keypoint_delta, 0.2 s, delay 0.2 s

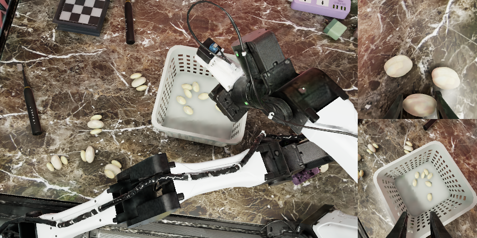R 77 667 292, -42 83 37, 67 1 74, 29. L 301 857 201, 53 80 29, 49 -2 -87, 41. Camera 883, -1 94 33, 100 1 0

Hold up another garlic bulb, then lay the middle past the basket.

R500500500497499497503499503 L501502499502504494487500517
